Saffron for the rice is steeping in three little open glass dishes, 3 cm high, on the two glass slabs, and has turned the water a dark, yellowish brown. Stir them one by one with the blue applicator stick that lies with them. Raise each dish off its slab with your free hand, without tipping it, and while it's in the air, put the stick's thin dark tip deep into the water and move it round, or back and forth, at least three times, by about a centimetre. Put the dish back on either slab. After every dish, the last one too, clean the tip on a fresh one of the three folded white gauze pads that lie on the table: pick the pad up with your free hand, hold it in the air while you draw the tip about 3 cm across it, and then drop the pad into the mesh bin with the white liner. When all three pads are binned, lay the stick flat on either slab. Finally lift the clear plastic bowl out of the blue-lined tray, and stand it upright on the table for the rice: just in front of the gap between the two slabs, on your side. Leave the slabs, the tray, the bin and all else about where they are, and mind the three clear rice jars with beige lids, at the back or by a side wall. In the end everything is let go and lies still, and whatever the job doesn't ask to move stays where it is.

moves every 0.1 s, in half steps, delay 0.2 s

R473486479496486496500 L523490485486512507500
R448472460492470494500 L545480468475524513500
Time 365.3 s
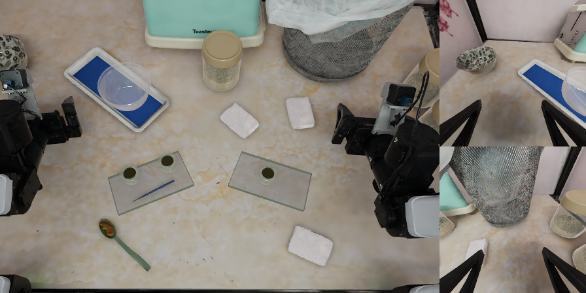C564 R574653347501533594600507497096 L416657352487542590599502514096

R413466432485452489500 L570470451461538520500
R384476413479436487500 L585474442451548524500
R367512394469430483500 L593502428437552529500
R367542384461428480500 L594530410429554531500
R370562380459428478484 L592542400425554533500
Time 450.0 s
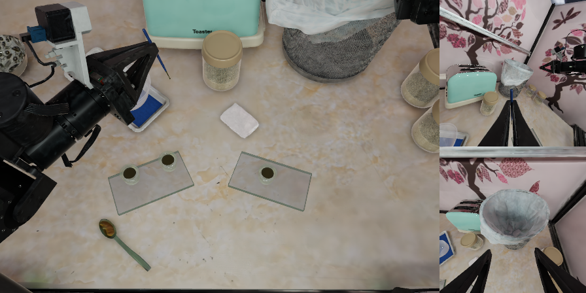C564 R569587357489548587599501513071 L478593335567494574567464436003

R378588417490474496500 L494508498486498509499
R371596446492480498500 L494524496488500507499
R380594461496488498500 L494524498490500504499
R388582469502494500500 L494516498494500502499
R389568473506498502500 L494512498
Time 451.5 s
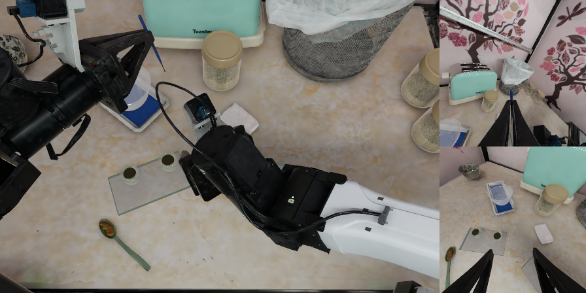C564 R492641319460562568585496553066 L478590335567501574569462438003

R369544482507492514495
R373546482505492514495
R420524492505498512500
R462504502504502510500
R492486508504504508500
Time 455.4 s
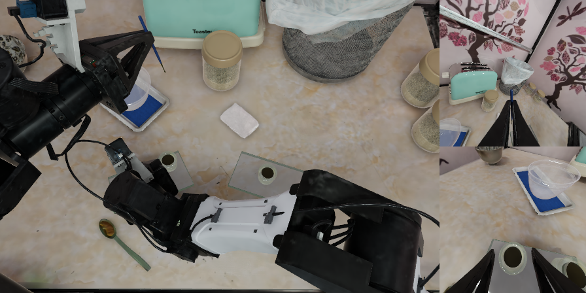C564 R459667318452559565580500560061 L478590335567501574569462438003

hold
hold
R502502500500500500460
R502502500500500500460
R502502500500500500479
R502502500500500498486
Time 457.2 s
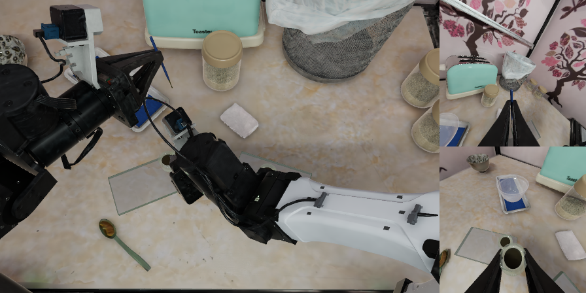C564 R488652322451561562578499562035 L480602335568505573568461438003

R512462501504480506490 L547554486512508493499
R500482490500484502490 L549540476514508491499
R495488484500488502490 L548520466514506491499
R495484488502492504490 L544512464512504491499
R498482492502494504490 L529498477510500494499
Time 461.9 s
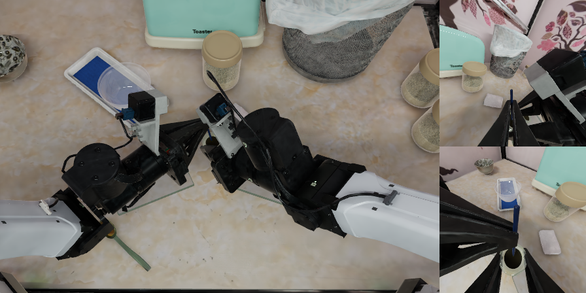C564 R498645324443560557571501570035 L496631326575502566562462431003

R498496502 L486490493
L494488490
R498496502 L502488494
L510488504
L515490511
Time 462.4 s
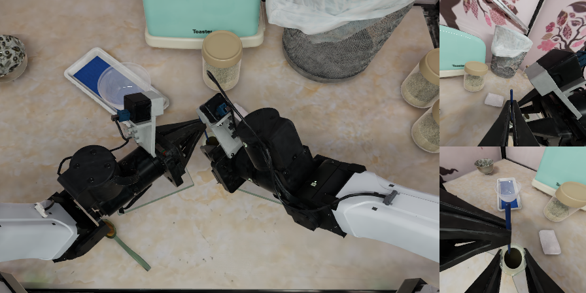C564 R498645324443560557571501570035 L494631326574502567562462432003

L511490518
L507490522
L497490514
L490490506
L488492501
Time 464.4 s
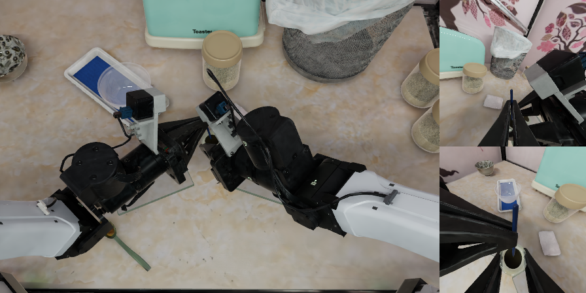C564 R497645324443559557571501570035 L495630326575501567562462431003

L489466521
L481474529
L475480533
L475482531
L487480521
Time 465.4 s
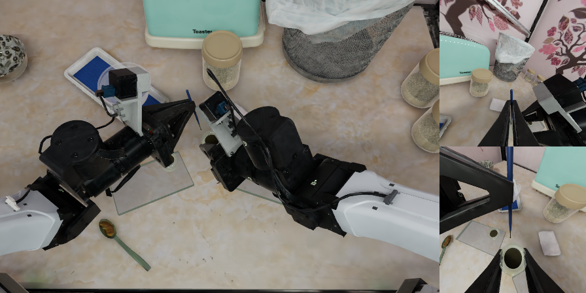C564 R497645324443559557571501570035 L490625331574503567563462432003

L498478506
L498488504
hold
hold
hold
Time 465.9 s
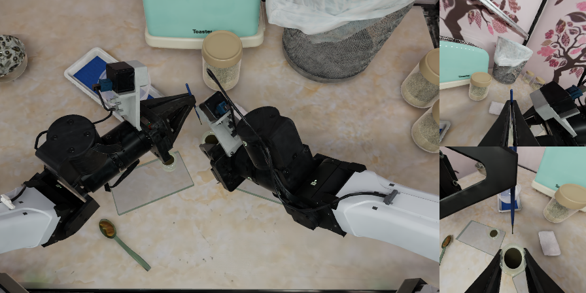C564 R497645324443559557571501570035 L490621332575501567562462431003

hold
hold
L474480503500494500499
L448464504500488500499
R485514489500504500490 L422444504500484500499
R469524477500506500490 L414446502498484502499
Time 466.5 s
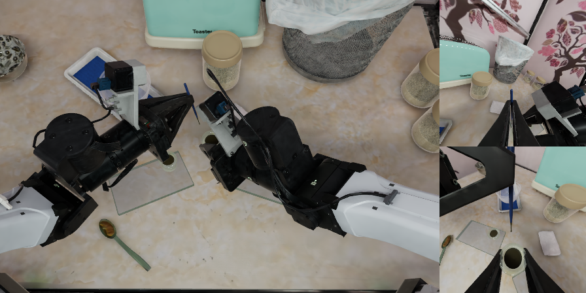C564 R497645324443559557571501570035 L488620332573501568563462432003

R423532475500512500490 L414462502492484504499
R385540477498514500490 L418472504488486507499
R357534490500520502490 L426480503486488507499
R346512503504524506490 L432480503486490507499
R362520508504526508490 L462498500486496505499
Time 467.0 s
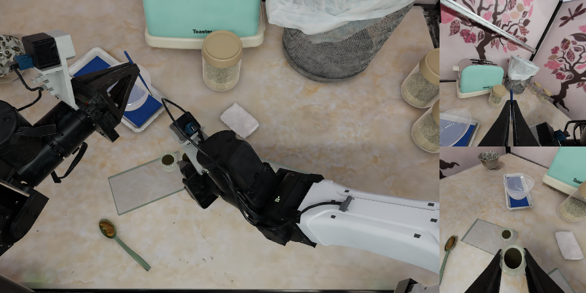C564 R484652318446562557572499570035 L469604334563495578571463440003

R384542507504526506490 L488516499488502505499
R440568507500522500490 L506526498488504505499
R478578507500518498490 L506524500492504502499
R500556510500512500490 L504516500494502502499
R498534510502510504490 L502512500
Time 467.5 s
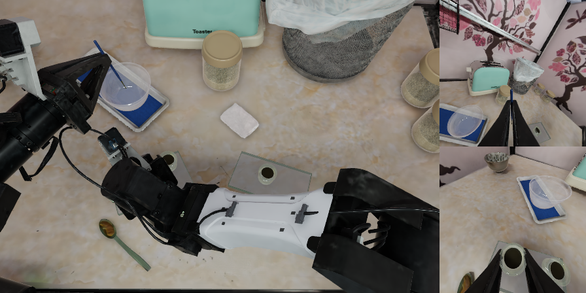C564 R459660317449560562577499564035 L462600334560499580574462444003

R500522508502508504490 L502510502
R502524506502506502490 L500508502
R506524504 L500504502
R508524502
R510524502
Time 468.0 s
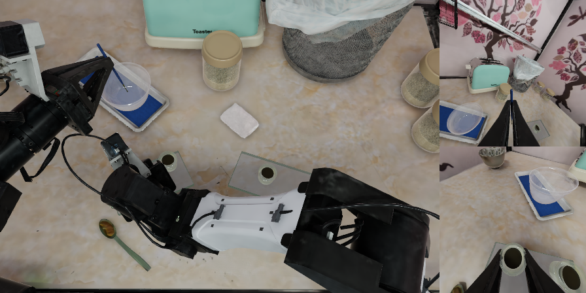C564 R458664318450558564579501561035 L462602334561501580574462444003

R510524502
R510524502
R510522500
R506512500
R502504500
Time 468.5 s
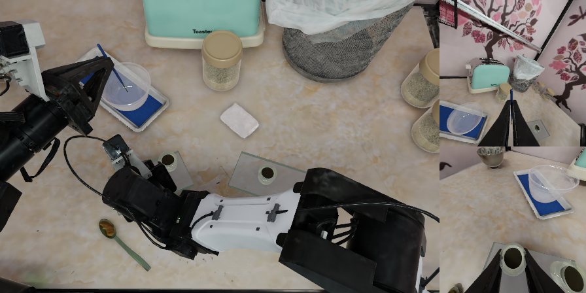C564 R458666318451558565580500560035 L462602334561501580574462444003

hold
hold
hold
R500500498500500500523
R500500498500500500523
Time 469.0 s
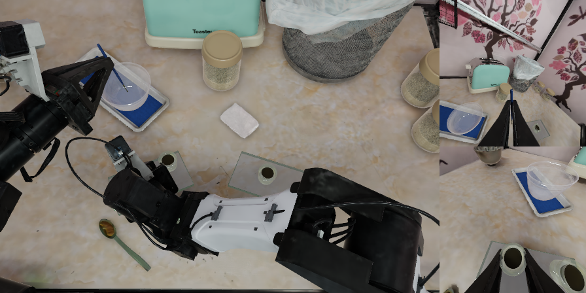C564 R459667319452559565580500559035 L462602334561501580574462444003

R500500498500498500516
hold
hold
hold
R507474488
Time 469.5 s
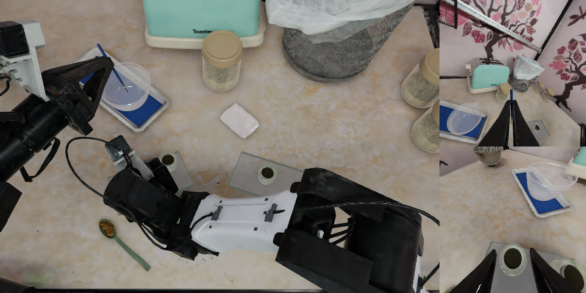C564 R459667319452558566581500559056 L462602334561501580574462444003

R515444479
R550426492496496496500
R579408510492496496500
R608428537488494493507
R627462560483492487507
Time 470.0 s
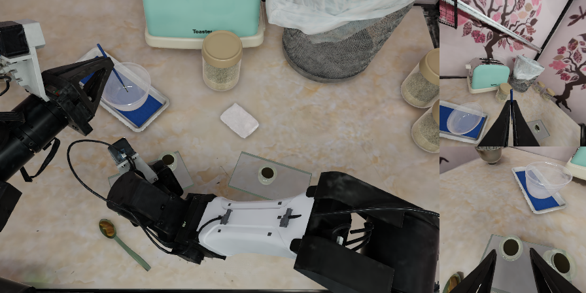C564 R463663316452560564580499560056 L462602334561501580574462444003

R635496564479488479508
R631508554477482477505
R624506546477476481506
R622500542477474483500
R620502541477474485506
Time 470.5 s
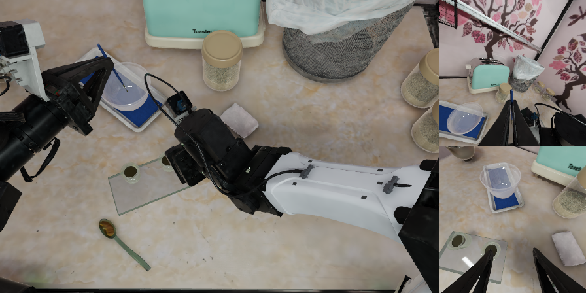C564 R489657331458570558581499559067 L462602334561501580574462444003

R618504539477474485505
R596500532479474489505
R575488529484476493500
R535486510490478496500
R510494496492482498500
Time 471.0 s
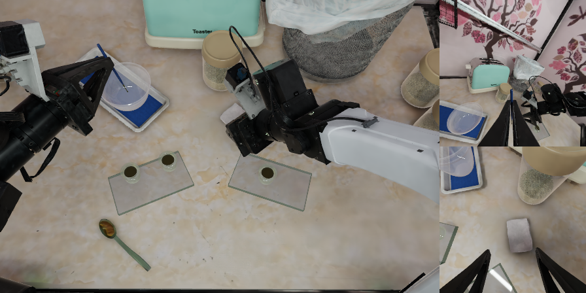C564 R516660344464581547578499563075 L462602334561501580574462444003

R493500484492484498500
R491498488494488500500
R492492494496492502500
R492490496496494502500
R494490498
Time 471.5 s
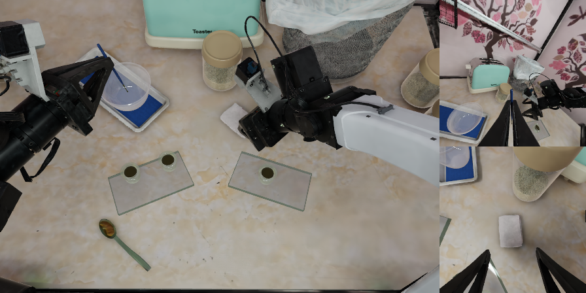C564 R520660345463583542574499567076 L462602334561501580574462444003

R496494498
hold
hold
hold
hold
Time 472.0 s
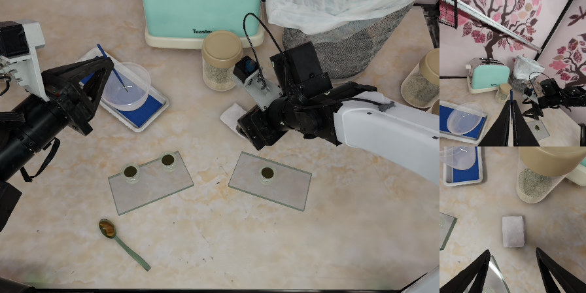C564 R519659344461583540572501569076 L462602334561501580574462444003

R500498504
hold
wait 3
R496524506502498500500
R492546510
R489560515502496502500
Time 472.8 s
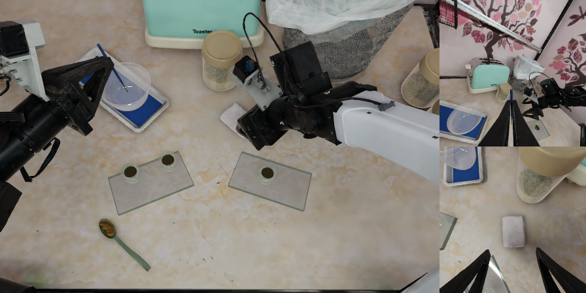C564 R519659344461583539572501569076 L462602334561501580574462444003

R491562512
R492550506
R492536504
R494526502
R496522502
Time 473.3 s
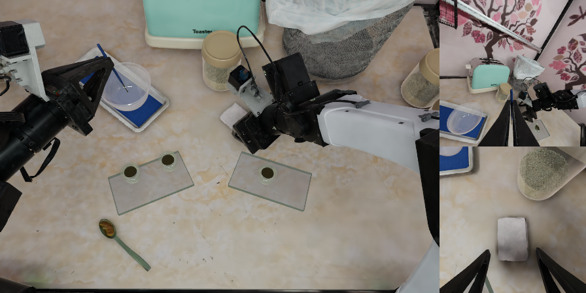C564 R517669347461584538571501570076 L462602334561501580574462444003

R498520498
R500520494
R500514492
R502514490
R502512490
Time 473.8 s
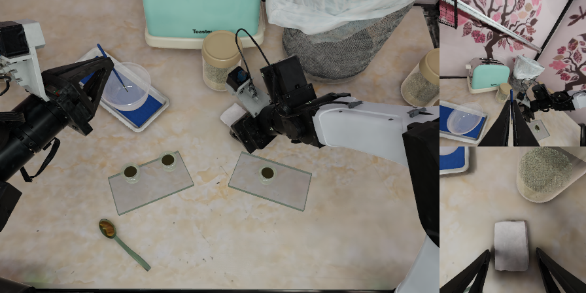C564 R516671349460582540571501570076 L462602334561501580574462444003

R501514488
R501514488
R501514488
R502512490
R500506494
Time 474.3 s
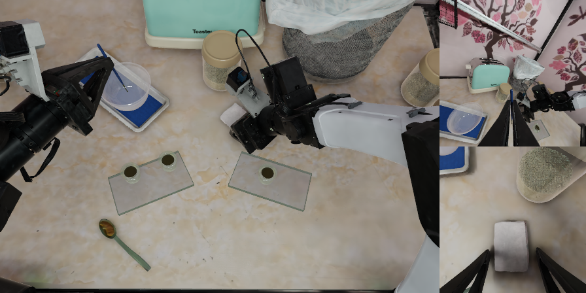C564 R516672348460582540571501570076 L462602334561501580574462444003

R500504494
R500504494
R502504494
R502504494
R502504494
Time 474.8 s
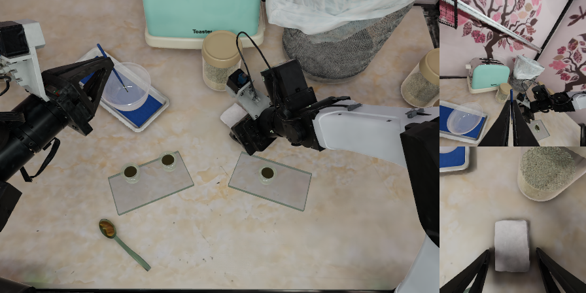C564 R516672348459582540571501570076 L462602334561501580574462444003

R502504494
R502504494
R502504494
R502504494
R502504496
R502502494498498498460
R502500494498498498460
R504472496496500498477
R504444498496500498491
R493406476502500502491 L530520499500504500499
R478370463513502511491 L560540499500508500499
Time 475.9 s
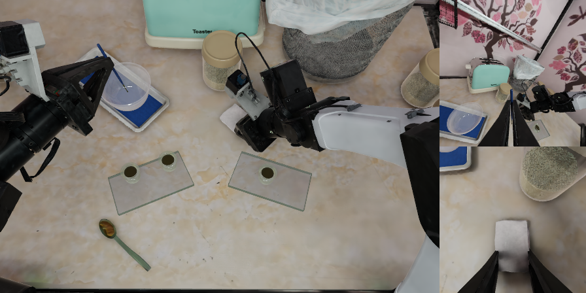C564 R516672347460583539570501571044 L462602334561501580574462444003

R455366436527504523490 L588560498500514500499
R444386412533508531490 L596564496502514500499
R442416405534512533490 L590558498506510498499
R438420421536516536490 L588540496510510494499
R437408483538520538490 L580528488512508493499
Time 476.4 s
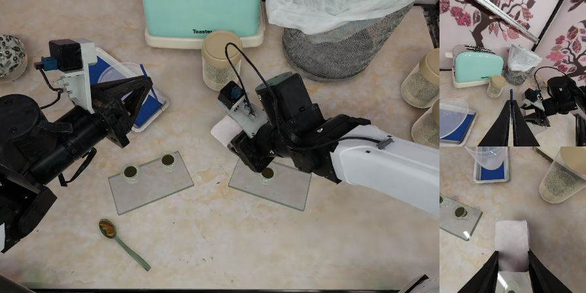C564 R510658328454579540566501575044 L476614334568507573569461440003

R437398533538522540490 L573524479512508491499
R455408558532520535490 L558516465512508491499
R472424555523518527490 L548516460510506492499
R482438545517514521490 L527506471508502494499
R484446539515512517490 L513496485506500494499
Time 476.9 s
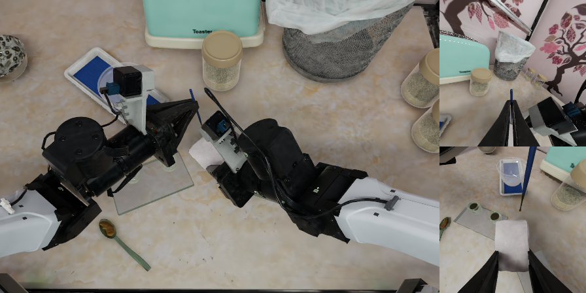C564 R501652319446567550568500574044 L492624330574505567564462433003

R486446535515510517490 L502494496504498496499
R486448535515510517490
R485452531513508515490 L502504496
R489462523511504512490 L502506496
R493476512506502506490 L502508496
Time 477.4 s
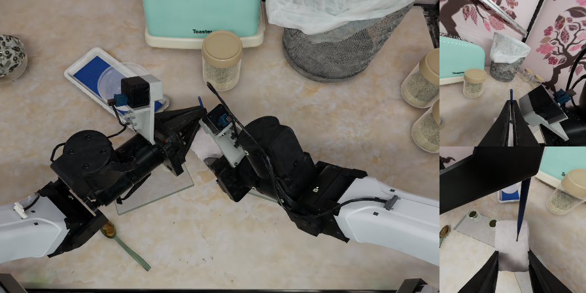C564 R500649321445563555570500571044 L495624327574501567562463431003

R500492504 L502508496
L502506496
L502502496
hold
hold
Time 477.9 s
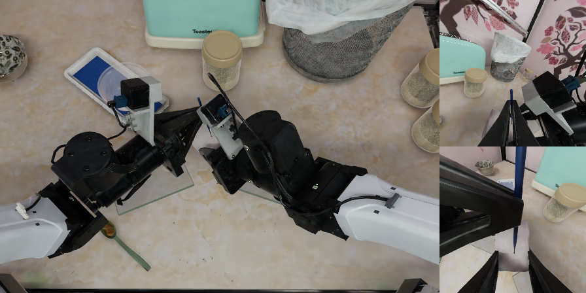C564 R498645323443559558571500570044 L495624327574501567563463432003

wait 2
L500512500
L500526500
L500534500
L502530498
L502510500
R498496498 L498510502
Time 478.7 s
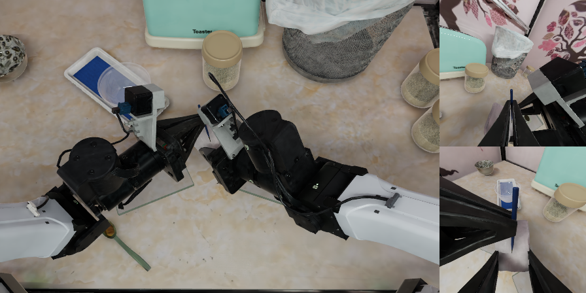C564 R498645324443559558571500570044 L495629327574503567563463432003

R498494500 L492508508
R496496500 L487506513
R496496500 L483504515
R498498500 L477502521
R498496500 L475500523
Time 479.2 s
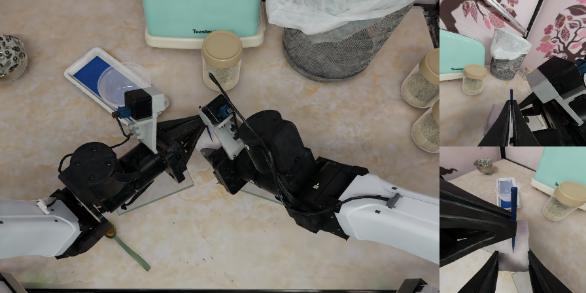C564 R499645323444559557572500570044 L495629327575500566562463431003

R498498500 L473498527
R498498500 L475498527
L477500525496498504499
L481500525496498504499
L481500525494498504499
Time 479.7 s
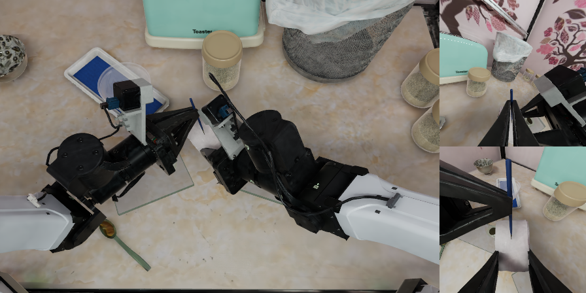C564 R499645323444559557572500570044 L491628330575499566561463430002

L483500523494498504499
L485502521494498504499
L491504516496498504499
L493504514496498504499
L493504514496498504499
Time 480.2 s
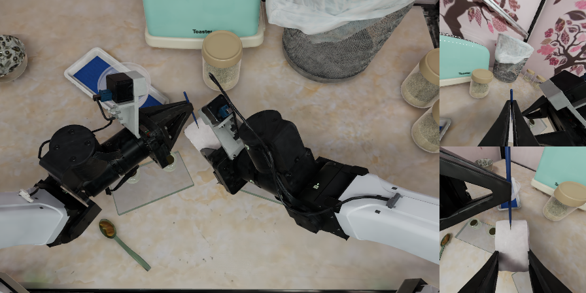C564 R499645323444559558572500570044 L489627332575499566561463430003

L493504514496498504499
L493504514496498504499
L493506512496496504499
L494506508
L496508504
